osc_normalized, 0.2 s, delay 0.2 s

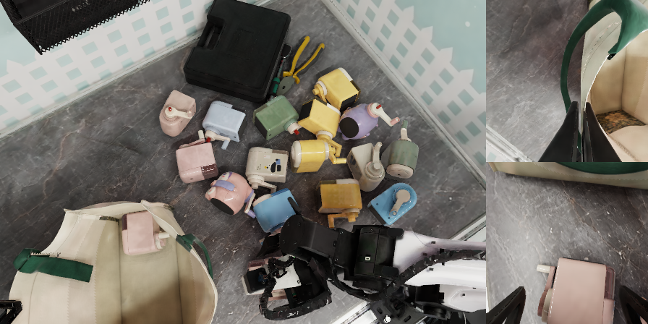R 172 -69 62, 15 59 -79, 97 -26 -1, 94. L 340 292 197, 16 -47 -87, -49 -80 34, 3. Camera 160 1 820, 29 -18 -94, -53 -85 0

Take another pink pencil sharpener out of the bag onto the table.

[-0.002, -0.026, 0.288, 0.022, -0.006, -0.203, -1.00, 0.000, 0.000, 0.000, 0.000, 0.000, 0.000, 1.00]
